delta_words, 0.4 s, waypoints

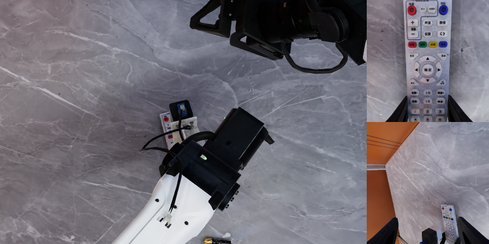R 50 584 334, -69 69 22, 71 71 3, 75. L 10 745 159, -10 96 26, 97 3 26, 50. Camera 768, 0 95 32, 100 0 0

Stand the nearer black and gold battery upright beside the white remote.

R right 0 open 1 L right 2 down 1 away 2 tipaway 1 cw 1 open 26
